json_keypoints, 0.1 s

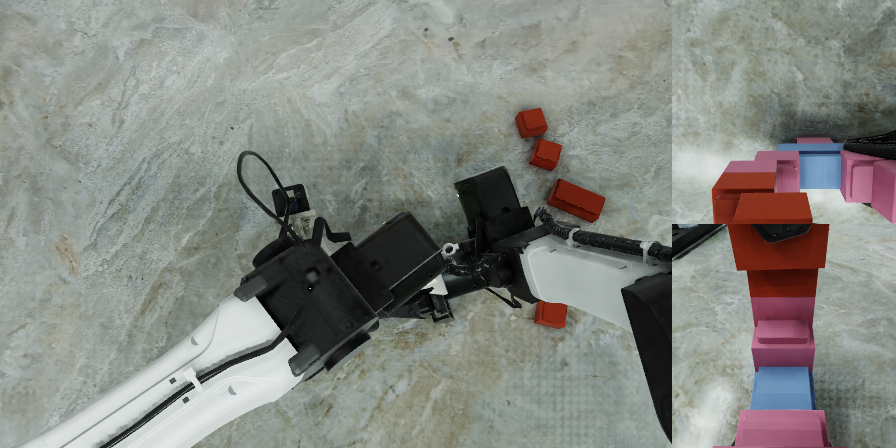R 272 -41 36, -22 93 -30, 97 22 -2, 31. L 258 22 124, 24 8 -97, 22 -98 -2, 31. Camera 152 2 742, 29 -1 -96, -4 -100 0
{"right": {"points": [298.4, -152.4, 72.2, 247.2, -47.0, 36.1, 297.1, -35.5, 35.3]}, "left": {"points": [228.4, 13.0, 239.7, 263.3, -2.6, 123.1, 252.1, 46.8, 124.2]}}

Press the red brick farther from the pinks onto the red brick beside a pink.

{"right": {"points": [298.3, -152.4, 72.3, 262.4, -43.5, 35.8, 281.9, -39.0, 35.4]}, "left": {"points": [228.3, 13.5, 238.2, 259.5, 12.4, 121.9, 255.1, 31.9, 122.3]}}
